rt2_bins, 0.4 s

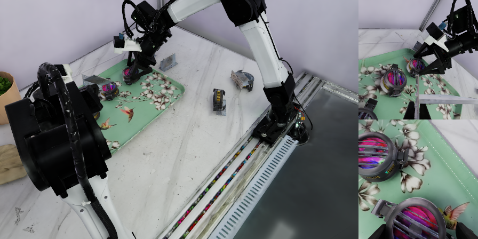R 494 -151 46, 36 52 -78, 84 -54 3, 70. L 421 51 137, 51 -84 -18, -70 -52 48, 2. Camera -127 331 648, 43 -51 -75, -76 -65 1

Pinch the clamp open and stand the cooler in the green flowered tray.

0 128 128 128 128 128 128 174 128 128 128 128 127 128 255
